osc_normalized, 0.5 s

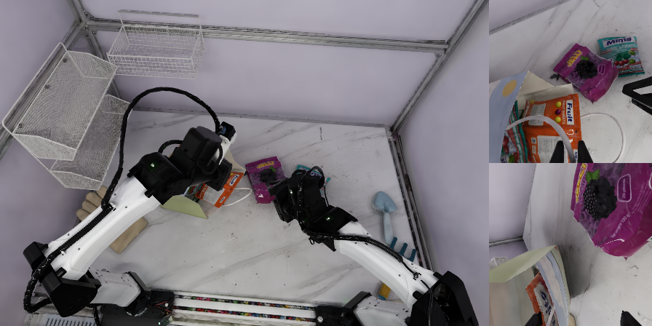R 304 -60 177, 63 47 -61, -45 -42 -79, 59. L 302 81 304, 59 -34 -73, -50 -87 1, 8. Camera -100 6 942, 55 3 -84, 8 -100 2

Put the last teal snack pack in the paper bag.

[0.010, -0.166, -0.267, 0.048, -0.079, -0.348, -0.76, 0.000, 0.000, 0.000, 0.000, 0.000, 0.000, 0.93]
